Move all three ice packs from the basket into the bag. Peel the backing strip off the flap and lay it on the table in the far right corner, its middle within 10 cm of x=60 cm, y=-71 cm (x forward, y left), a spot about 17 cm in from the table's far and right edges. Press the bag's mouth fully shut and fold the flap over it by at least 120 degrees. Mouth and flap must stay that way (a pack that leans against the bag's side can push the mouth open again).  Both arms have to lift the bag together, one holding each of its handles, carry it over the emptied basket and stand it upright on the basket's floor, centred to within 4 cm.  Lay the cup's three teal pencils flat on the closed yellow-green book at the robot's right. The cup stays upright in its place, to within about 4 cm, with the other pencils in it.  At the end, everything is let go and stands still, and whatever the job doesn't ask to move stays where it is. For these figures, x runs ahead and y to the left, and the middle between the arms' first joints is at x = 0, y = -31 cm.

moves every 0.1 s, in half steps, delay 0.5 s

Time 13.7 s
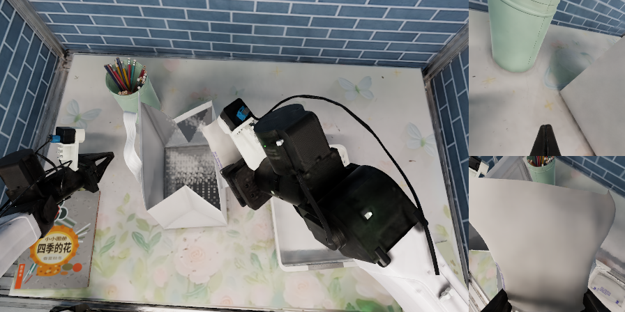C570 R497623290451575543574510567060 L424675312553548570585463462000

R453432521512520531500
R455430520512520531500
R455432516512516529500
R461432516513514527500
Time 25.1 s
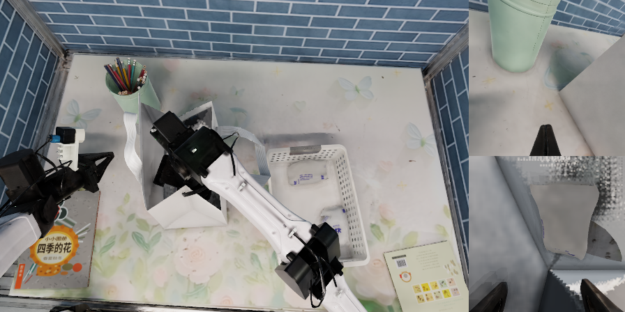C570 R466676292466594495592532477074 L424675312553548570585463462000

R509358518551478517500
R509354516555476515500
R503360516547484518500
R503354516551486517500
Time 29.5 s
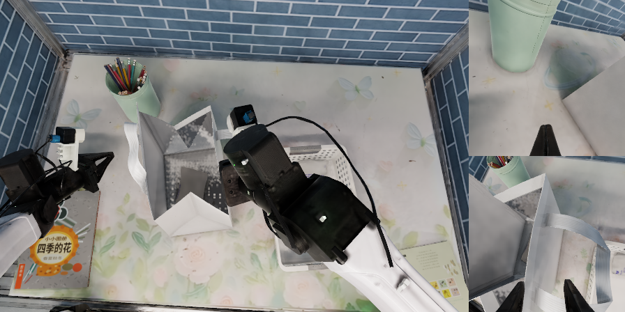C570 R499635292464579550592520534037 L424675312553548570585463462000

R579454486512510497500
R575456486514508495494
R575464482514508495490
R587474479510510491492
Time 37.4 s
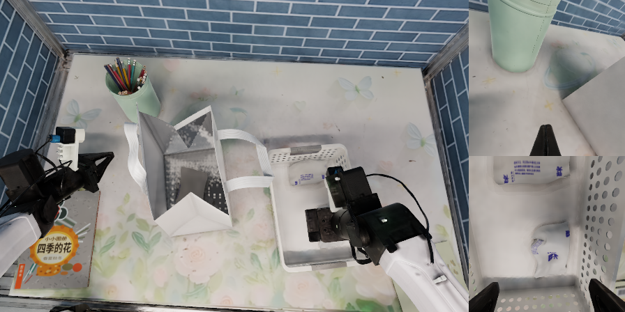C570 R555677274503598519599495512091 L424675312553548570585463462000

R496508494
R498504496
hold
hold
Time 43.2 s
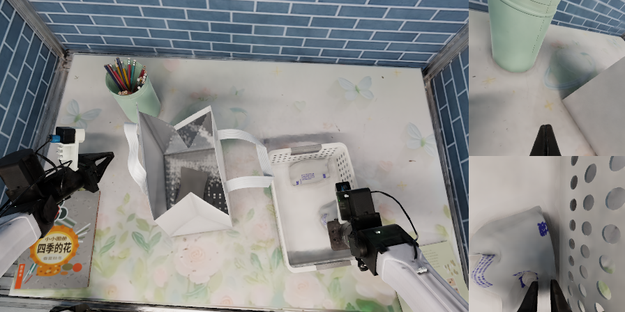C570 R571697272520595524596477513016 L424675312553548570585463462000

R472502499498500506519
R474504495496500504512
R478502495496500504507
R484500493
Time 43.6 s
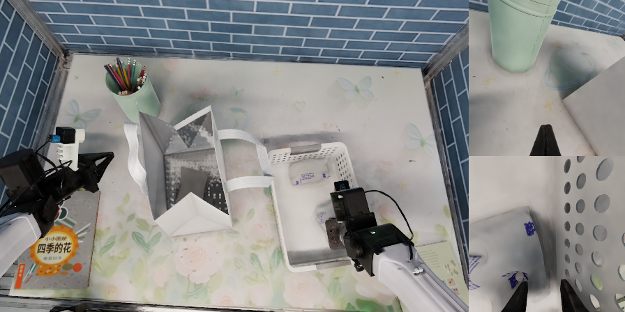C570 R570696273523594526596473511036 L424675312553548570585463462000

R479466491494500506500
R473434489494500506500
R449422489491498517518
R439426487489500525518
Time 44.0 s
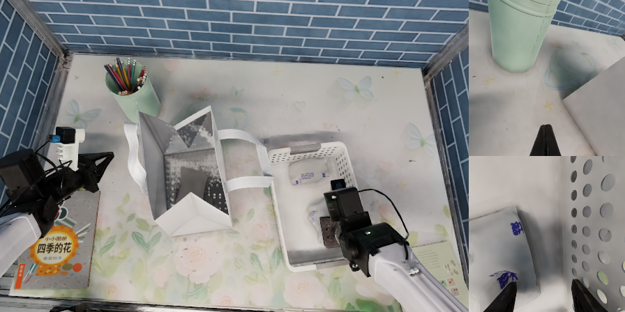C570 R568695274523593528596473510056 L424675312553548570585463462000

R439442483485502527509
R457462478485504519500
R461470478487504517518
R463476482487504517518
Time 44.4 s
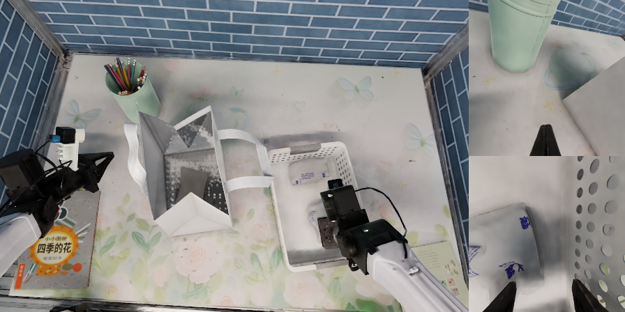C570 R565692273522594525596474513061 L424675312553548570585463462000

R463476486489502517509
R466476492491502515500
R468478494493502512500
R470480494493502512500
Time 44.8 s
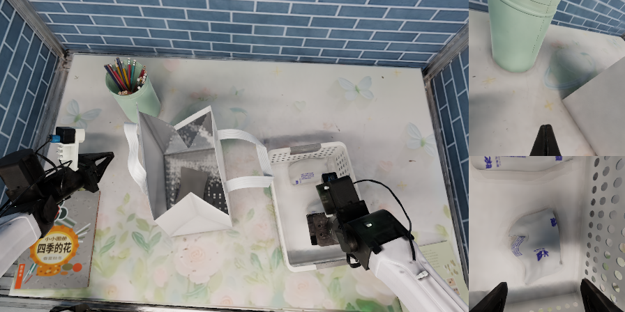C570 R557684273512597521598485515078 L424675312553548570585463462000

R472480495493504512500
R474480495495504510500
R474478497495502510500
R480480497496502508500
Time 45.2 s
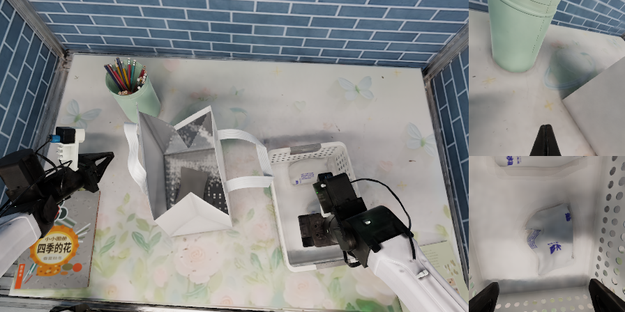C570 R553682271506598516598492515091 L424675312553548570585463462000

R486482499498502506500
R490486501
R490486501
R492486502
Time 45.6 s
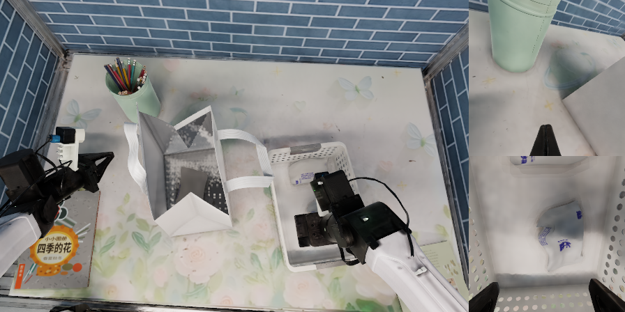C570 R550681271502599513599496515091 L424675312553548570585463462000

R492486502
R492488502
R494490500
R498496498
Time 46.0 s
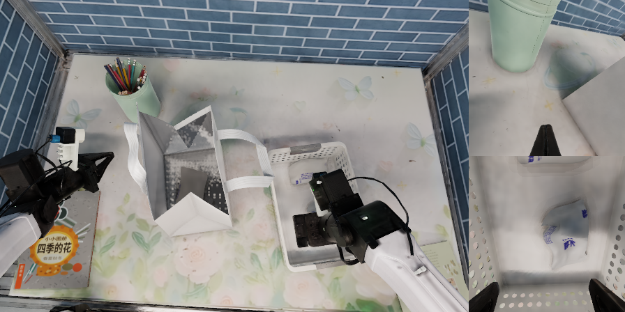C570 R549681270500599512599498516091 L424675312553548570585463462000

hold
hold
hold
hold
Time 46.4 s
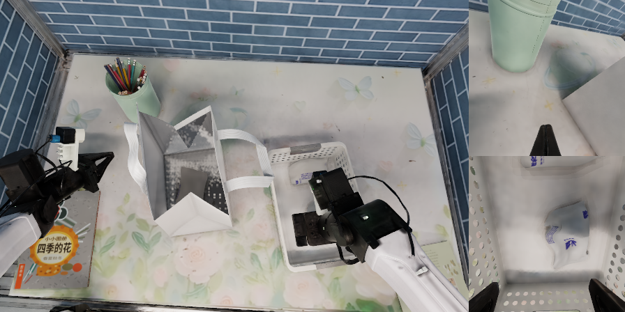C570 R548680271499599512599499515091 L424675312553548570585463462000

R513518511498494500500
R525538519496488498500
R533556524494482496494
R537568524492476496494
R523554515494478498495
R519548513496478498494
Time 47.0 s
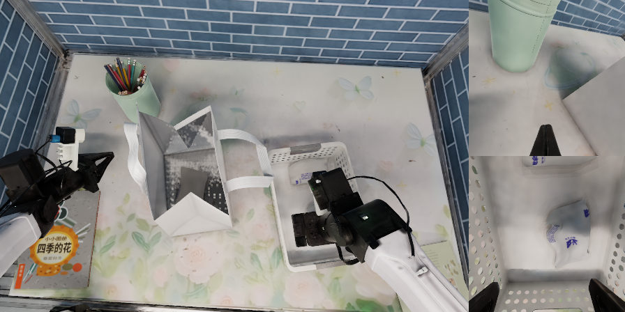C570 R548679270499599512599499515091 L424675312553548570585463462000

R517544513496478498494
R521548511494480498500
R518542505494484498500
R512538501496488500500
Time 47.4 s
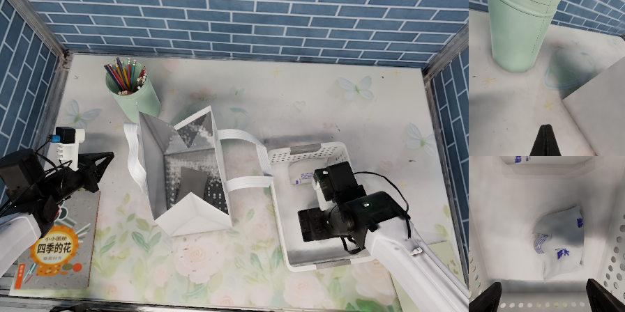C570 R553686273500600507598499519085 L424675312553548570585463462000

R506534498498490500500
R506536496496492500500
R508534494496492500500
R508534494496494500500
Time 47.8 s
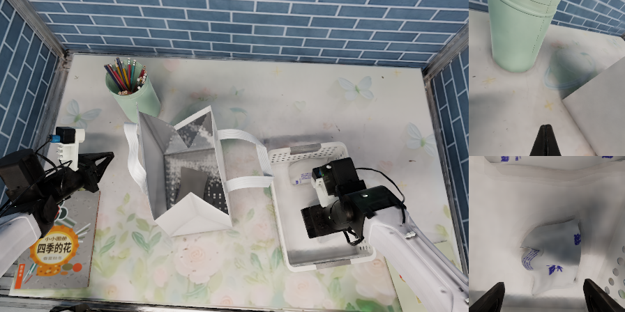C570 R555691276500600506596499527080 L424675312553548570585463462000

R506534494
R504534492
R504530492
R504522492
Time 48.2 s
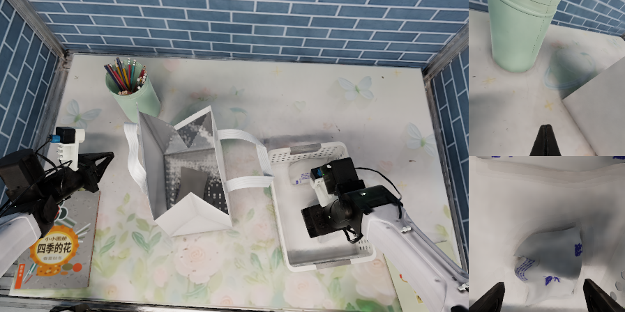C570 R556694277499600506595499530080 L424675312553548570585463462000

R504518492
R505518490
R505518490
R505518488496496498494
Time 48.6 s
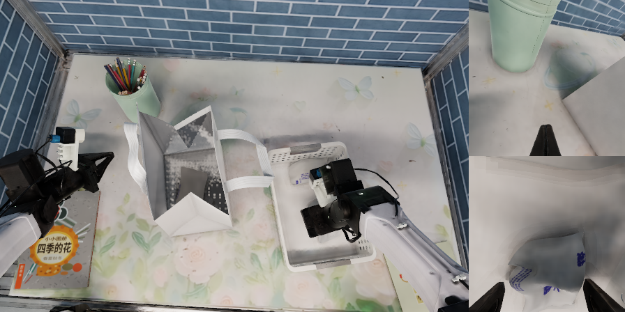C570 R556697277499600506595499531080 L424675312553548570585463462000

R505514490496498498494
R504508494498498500489
R502502498500500500489
R502502498500500500489
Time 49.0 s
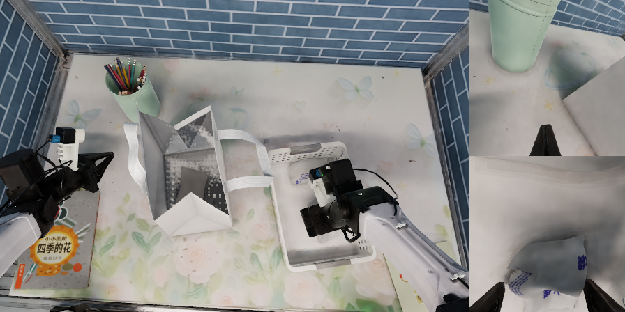C570 R556697278499600506595499531080 L424675312553548570585463462000

R502502498500500498489
R502502496498500498489
R502502496498500498489
R502502496498500498489
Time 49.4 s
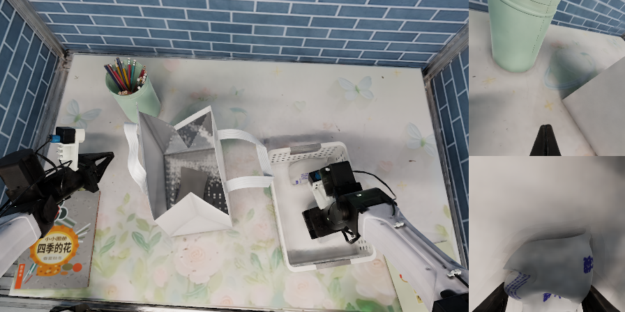C570 R556699276499600504595500532068 L424675312553548570585463462000

R500502498500500498489
R500502498500500498494
R502502498500500498494
R502502498498502500494
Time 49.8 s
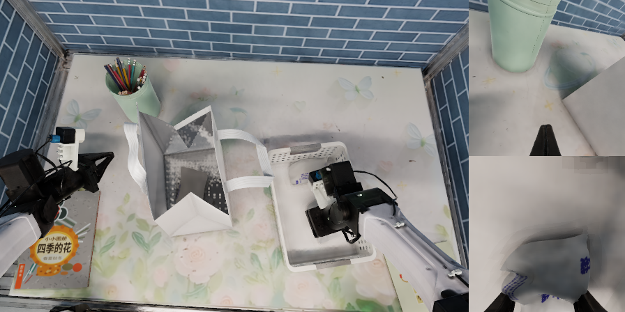C570 R556699277499600505595500532055 L424675312553548570585463462000

R502502498498500500504
hold
hold
hold
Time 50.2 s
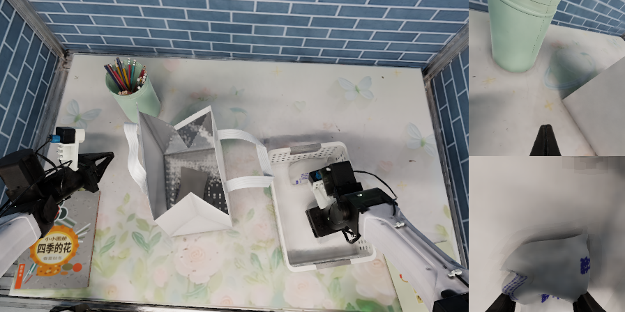C570 R556699277499600505595500532054 L424675312553548570585463462000

hold
R500472500
R500444498
R500406498
R500374504
R481346515514502505500
R465336516519504509500
R452340511519504513500
R444344507519506517500
R438348505519508521500
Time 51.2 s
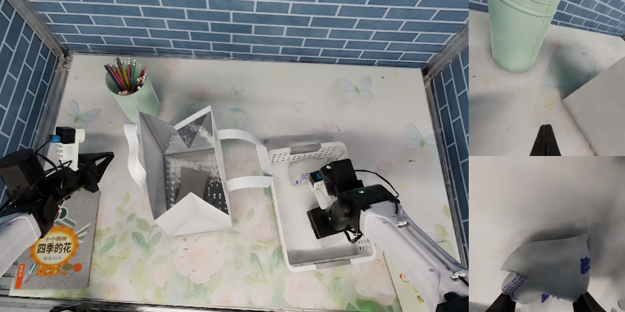C570 R557695275500600501595500532054 L424675312553548570585463462000

R432346506521508525500
R426344508523508527500
R422344508526506529500
R418348506528506531500
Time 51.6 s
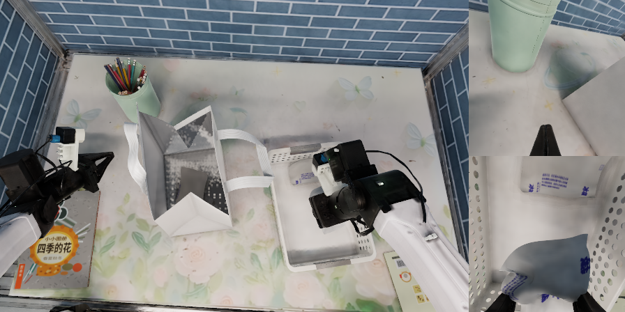C570 R552674281497599510595500533054 L424675312553548570585463462000

R416356506526504533500
R412366509524504533500
R409370513524504535500
R401378515524502535500
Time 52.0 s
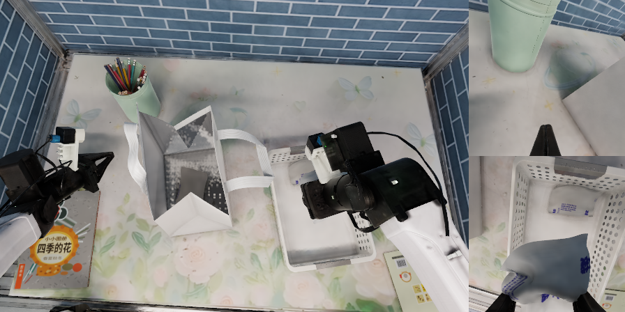C570 R541654284489598519595505532054 L424675312553548570585463462000

R395380516524502535500
R399398513522500531500
R405416513519502527500
R415430513517502523500
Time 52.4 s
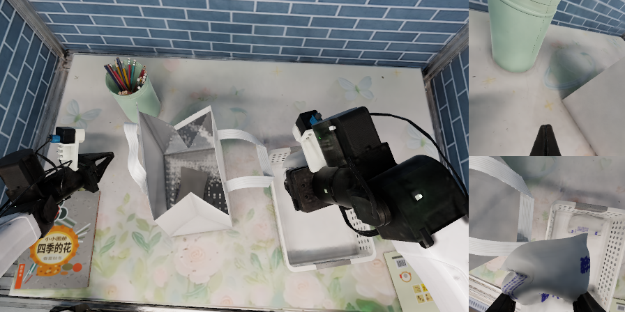C570 R527634286476592532593513534054 L424675312553548570585463462000

R445440513515504519500
R443450515517506515500
R437458513517506513500
R423460516519504513500
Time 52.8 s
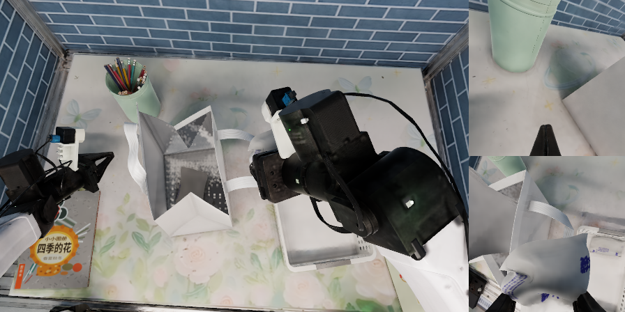C570 R510621289464585539590521538054 L424675312553548570585463462000

R437462513517502513500
R451466515517504511500
R461464516517506511500
R461460516517506513500
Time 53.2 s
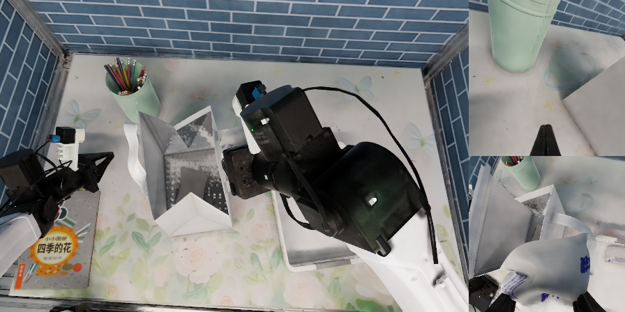C570 R499619290460583540589524539054 L424675312553548570585463462000

R461462512517504513500
R467462512515504513500
R473458513517504513500
R475454513517504513500
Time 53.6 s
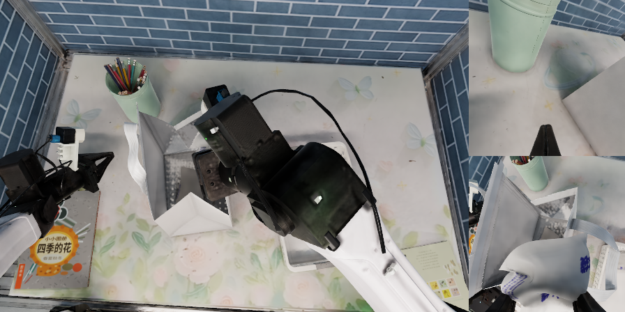C570 R489622290461583540589521541054 L424675312553548570585463462000

R477456511515504513500
R475456511515504513500
R476460509513504513500
R482460509513504513500
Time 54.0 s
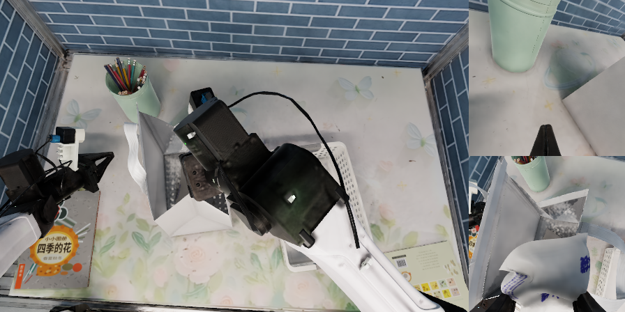C570 R485624291463583541589520542054 L424675312553548570585463462000

R488456509513504513500
R492452508513504513500
R492452508513504513500
R492454508513504513500
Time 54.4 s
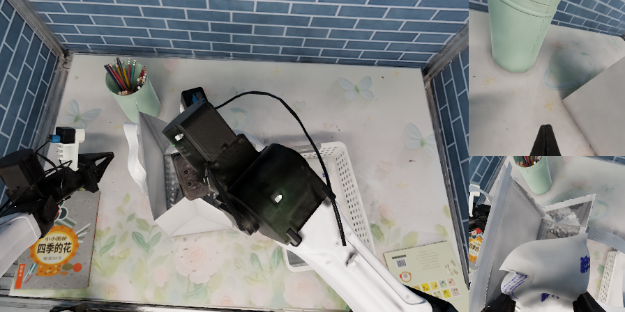C570 R482625291463583542589519542054 L424675312553548570585463462000

R492456506513504513500
R494460506511504511500
R494462504509502512500
R498468502507502510500
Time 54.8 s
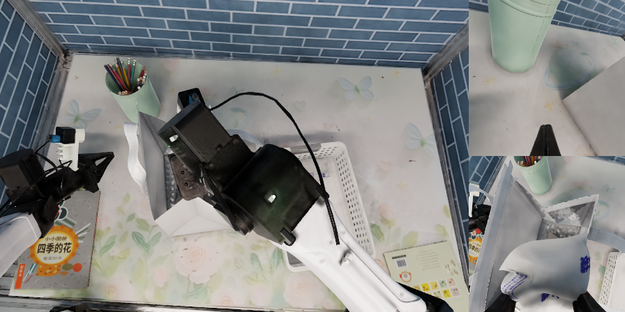C570 R481625292463583542589518542054 L424675312553548570585463462000

R500482502504500506500
R504494498
R504496496
R506496496
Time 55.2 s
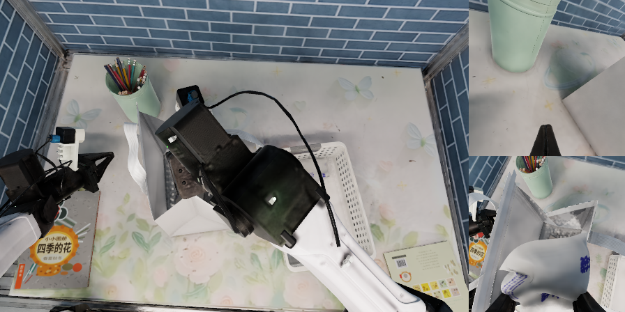C570 R480623292461580545589520541054 L424675312553548570585463462000

R506490496
R504492496
R504494498
hold
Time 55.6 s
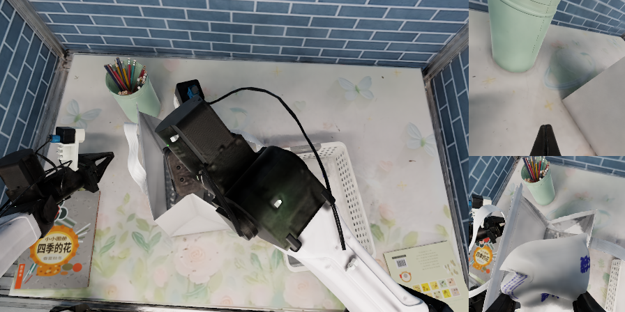C570 R479621293459578547589521541054 L424675312553548570585463462000

R500504500
R498506500
R498506500
R500506500
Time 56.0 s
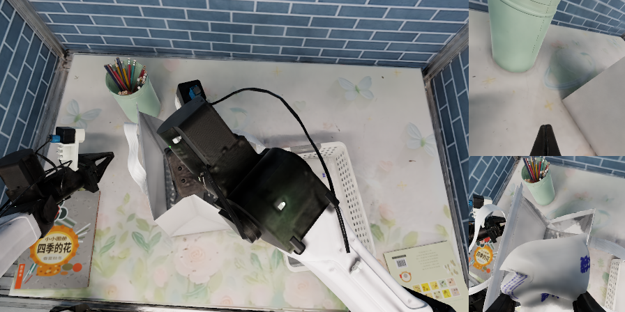C570 R480620293459578548588522541054 L424675312553548570585463462000

R500506500
R500506500
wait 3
R486526505492502500500
R473552511484506503500
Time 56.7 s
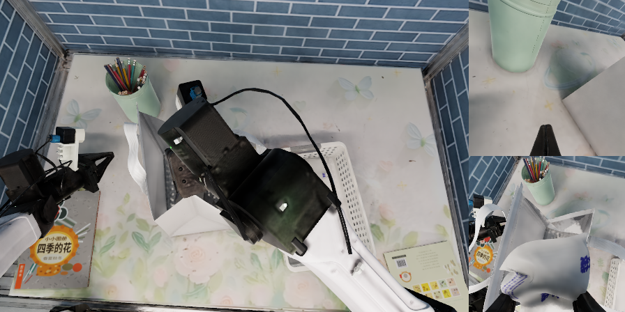C570 R480620292459578547588521541054 L424675312553548570585463462000

R467564514482506503500
R457590516474508503500
R449608519470508502500
R451604517472508501500
R459604512470512504500
R466600508468516508500
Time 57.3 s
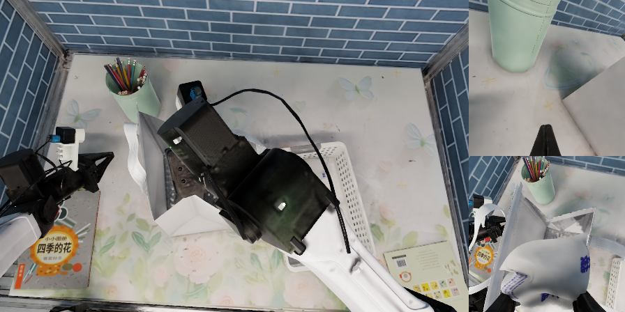C570 R479621293458578547589523540054 L424675312553548570585463462000

R468598508467520512500
R470596508465522514500
R474586507465524514500
R478578507465524512500
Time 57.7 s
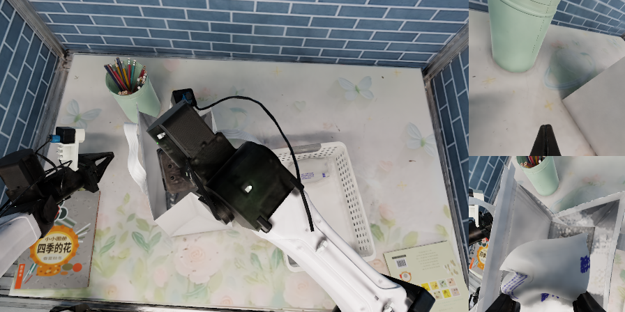C570 R474632294459582539589528535054 L424675312553548570585463462000

R482574505466526510500
R486576501464528508500
R490590495462524502500
R492598494462520498500
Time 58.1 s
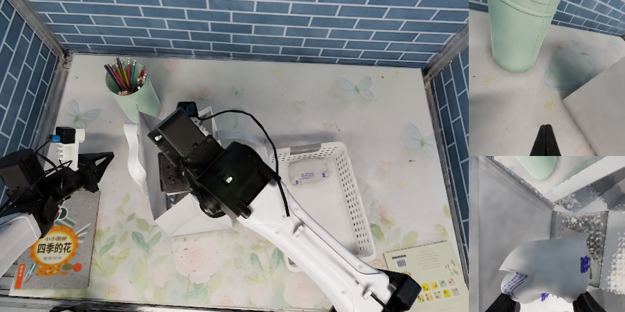C570 R471644293458585530590537523054 L424675312553548570585463462000

R494614494466514492500
R500626492467510486500
R506632492471512480500
R508632494477514475500
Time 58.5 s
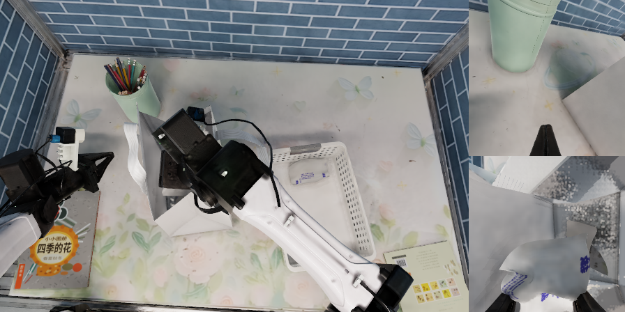C570 R469650293455586524589544507054 L424675312553548570585463462000

R510616495481514475500
R512602495483512475500
R516592497483510475500
R516584493483508475500
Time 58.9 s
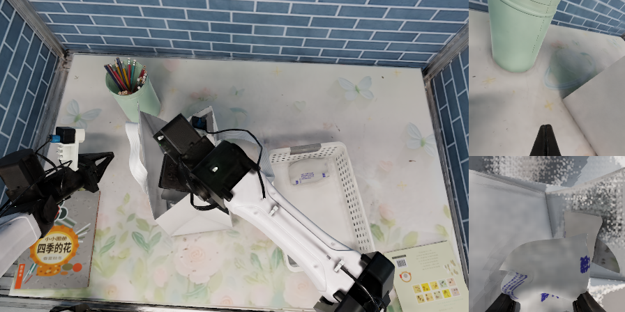C570 R468661293458589516590543496054 L424675312553548570585463462000

R518578491483508475500
R519576489481508475500
R519564487483506477500
R519550485487506481500
